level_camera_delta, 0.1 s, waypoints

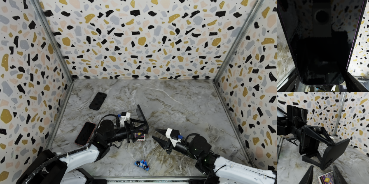R 93 663 316, -89 -2 46, 46 -15 88, 33. L 33 682 356, 95 6 30, 4 -100 8, 74. Camera 889, 1 76 65, 100 -1 0

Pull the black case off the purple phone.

R499490517489506504499 L503482510507502496489
